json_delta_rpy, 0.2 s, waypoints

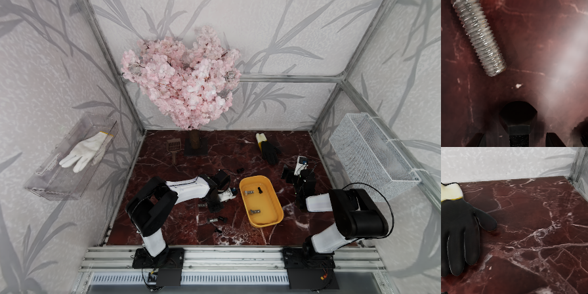R 385 -326 103, 93 -17 -34, -17 -99 2, 92. L 218 74 23, 4 -15 -99, -93 -36 1, 41. Camera -115 61 880, 63 -1 -77, 0 -100 1

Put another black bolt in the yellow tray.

{"right": {"position": {"x": 0.0, "y": -0.1, "z": 0.1}}, "left": {"position": {"x": 0.9, "y": -3.5, "z": -5.8}, "rotation": {"roll": 0.3, "pitch": 0.0, "yaw": 0.2}, "grip": 0.46}}
